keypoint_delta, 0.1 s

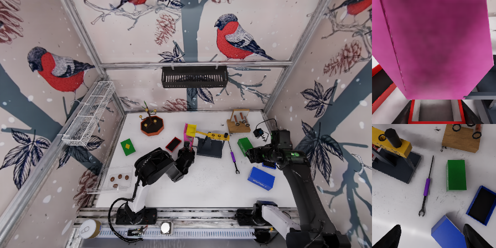R 330 684 373, -15 82 55, 97 0 26, 76. L -6 869 500, 14 37 92, 99 0 -16, 52. Camera 899, -2 77 64, 100 2 0

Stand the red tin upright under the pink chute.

R500500500496500498504500501 L500500500492500501508500499
